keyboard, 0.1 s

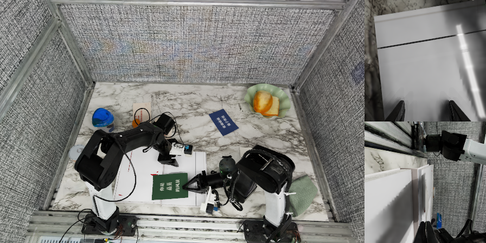R 14 862 270, -97 16 -16, -16 -99 1, 1. L -22 895 402, 49 87 -10, -20 -1 -98, 49. Camera 933, 0 83 56, 100 0 0

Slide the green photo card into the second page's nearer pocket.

R> s1 e1 x1
